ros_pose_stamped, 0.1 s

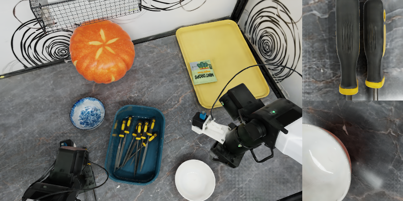R 220 -213 121, -1 31 -95, 55 -79 -26, 25. L 299 173 25, 31 -2 -95, -3 -100 1, 3. Camera 148 -3 754, 41 -13 -90, -31 -95 0
right_pose: {position: {x: 0.2202, y: -0.2128, z: 0.1210}, orientation: {x: -0.945, y: -0.287, z: -0.039, w: 0.150}}
right_gripper: {position: 0.0252}
left_pose: {position: {x: 0.2993, y: 0.1731, z: 0.0246}, orientation: {x: 0.987, y: -0.012, z: 0.158, w: 0.009}}
left_gripper: {position: 0.0028}

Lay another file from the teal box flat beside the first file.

right_pose: {position: {x: 0.2203, y: -0.2128, z: 0.1211}, orientation: {x: -0.945, y: -0.287, z: -0.040, w: 0.150}}
right_gripper: {position: 0.0265}
left_pose: {position: {x: 0.2967, y: 0.1823, z: 0.0156}, orientation: {x: 0.987, y: -0.006, z: 0.160, w: -0.002}}
left_gripper: {position: 0.0000}
